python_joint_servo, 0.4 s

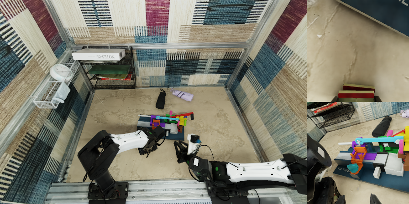R joints 79 58 19 16 51 43, 181 -57 168, 87 43 -26, 30 -86 -42, 29. L joints -50 96 53 -43 -12 -68, 209 112 22, 19 9 -98, 33 -94 -2, 35. Camera -109 69 863, 63 0 -78, -2 -100 -1
right.servo_j([1.380, 1.014, 0.339, 0.278, 0.884, 0.755])
right.gripper.move(0.029)
left.servo_j([-0.876, 1.667, 0.922, -0.755, -0.211, -1.190])
left.gripper.move(0.035)

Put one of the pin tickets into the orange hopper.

left.servo_j([-0.879, 1.638, 0.940, -0.785, -0.214, -1.193])
left.gripper.move(0.032)
